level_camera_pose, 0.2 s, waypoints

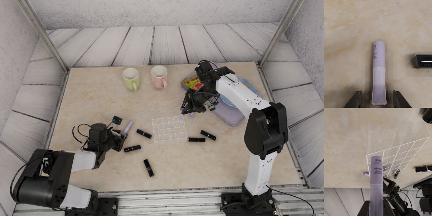R 88 732 442, -58 81 -11, 16 -2 -99, 15. L -197 852 386, 35 65 67, 89 -2 -45, 35. Camera 873, -1 85 53, 100 1 0
R522683360442581489516498401015 L451713346535565567589498455035

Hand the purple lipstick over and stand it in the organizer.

R522686361443581489516498401001 L452713348537562569588500453036
